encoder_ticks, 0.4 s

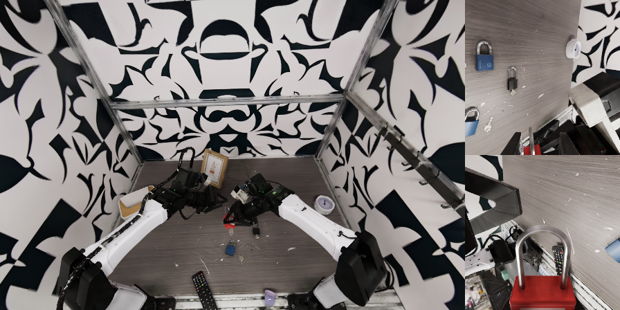R joints 33 91 74 -47 -45 35, 237 -2 209, -12 76 -64, 11 -63 -77, 38. L joints -29 87 73 -33 33 -52, 305 28 234, 21 -75 -62, 7 -62 78, 33. Camera -62 -17 877, 70 0 -72, -2 -100 -2
2429,3079,2895,1511,1541,2451,38,1721,3036,2878,1672,2424,1461,33

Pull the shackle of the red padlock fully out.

2429,3079,2895,1511,1541,2451,0,1702,3051,2868,1646,2463,1459,34
